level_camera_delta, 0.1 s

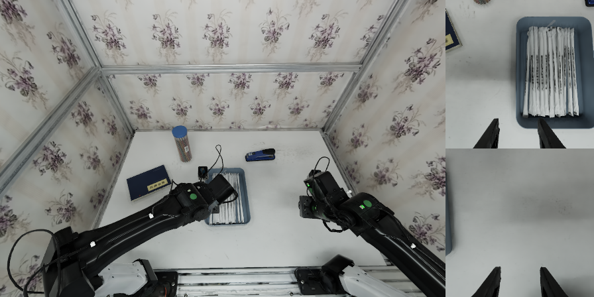R 292 623 268, 3 89 46, 100 0 -7, 40. L -67 629 292, -4 85 52, 100 2 5, 40. Camera 789, 0 76 65, 100 0 0

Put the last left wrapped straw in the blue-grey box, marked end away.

R500500500500500500501 L499497500500500499501
